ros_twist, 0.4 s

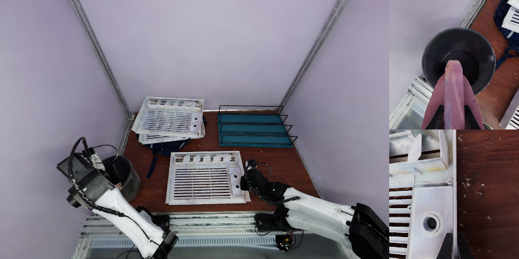R 201 -179 41, 62 15 -77, 0 -98 -19, 4. L 117 420 293, 45 36 -81, 53 -85 -8, 18. Camera -116 77 861, 63 0 -78, -1 -100 -1

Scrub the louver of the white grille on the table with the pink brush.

right_twist: {linear: {x: 0.000, y: 0.000, z: 0.000}, angular: {x: 0.00, y: 0.00, z: 0.00}}
right_gripper: {position: 0.000}
left_twist: {linear: {x: 0.000, y: 0.000, z: 0.001}, angular: {x: 0.00, y: -0.01, z: 0.01}}
left_gripper: {position: 0.000}
